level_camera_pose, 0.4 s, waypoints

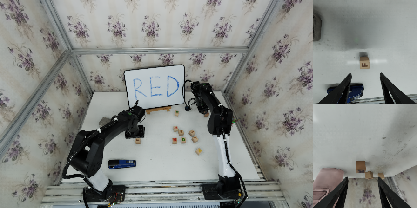R 341 807 641, 39 92 10, -13 -5 99, 59. L -112 795 420, 6 99 15, 100 -7 2, 60. Camera 875, 1 76 65, 100 -1 0
R585702410539592510487495599059 L472699355506599515600493502060

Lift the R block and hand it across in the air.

R585702411539592510487494599061 L472714355499600498600501502060
